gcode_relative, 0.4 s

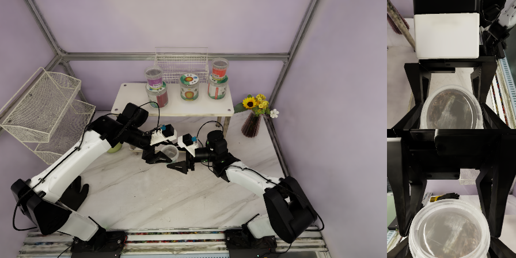R 242 11 265, 0 100 -8, 100 0 -1, 77. L 242 15 297, -1 -76 -65, -100 1 2, 69. Camera -133 -60 885, 64 -2 -77, -2 -100 1

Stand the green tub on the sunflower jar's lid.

T1 G91 G1 X0.1 Y0.2 Z0.1 A0.0 B0.1 C0.1 S72.3
T2 G91 G1 X0.0 Y0.0 Z0.0 A0.0 B0.0 C0.0 S66.9
